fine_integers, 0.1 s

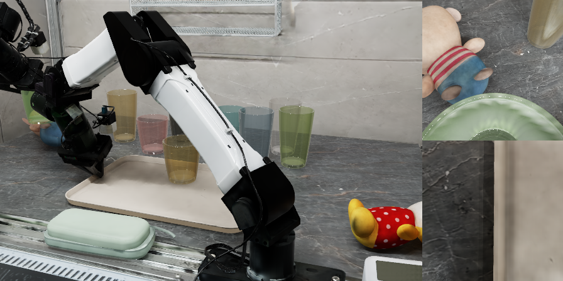R 258 141 21, 47 -1 -88, -2 -100 0, 6. L 329 332 178, 74 0 -67, 0 -100 0, 83. Camera -551 -403 403, 90 31 -31, 32 -95 0
25812,14098,2098,30410,-244,7543,620,32900,33189,17813,-28684,-39,-12776,8321

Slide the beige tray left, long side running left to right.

25952,13962,2123,30389,-329,7578,0,32897,33187,17808,-28678,-51,-12777,4315
